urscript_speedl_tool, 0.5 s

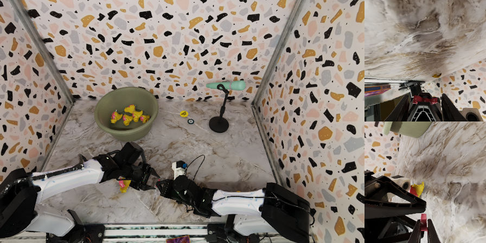R -68 780 322, -74 47 48, 59 80 12, 8. L -89 778 331, 67 74 0, 35 -32 88, 42. Camera 876, 2 76 65, 100 -3 0

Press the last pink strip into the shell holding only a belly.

speedl(in_tool([0.000, 0.001, 0.000, 0.00, 0.00, 0.00]), a=5) # right
rq_move(197) # right
speedl(in_tool([-0.001, -0.002, 0.001, 0.01, 0.00, -0.01]), a=5) # left
rq_move(255) # left
